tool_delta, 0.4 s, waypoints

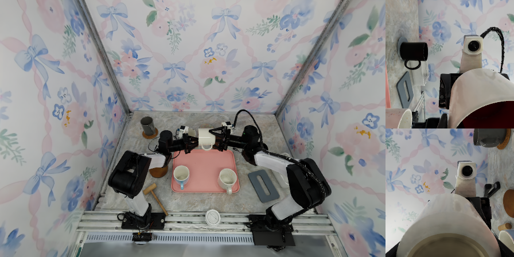R 100 647 468, -97 4 25, 3 100 -3, 82. L 49 687 471, 97 1 24, 1 -100 3, 6. Camera 902, 1 78 63, 100 -1 0

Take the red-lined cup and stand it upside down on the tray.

R499507498497499503459 L497500498500499500531
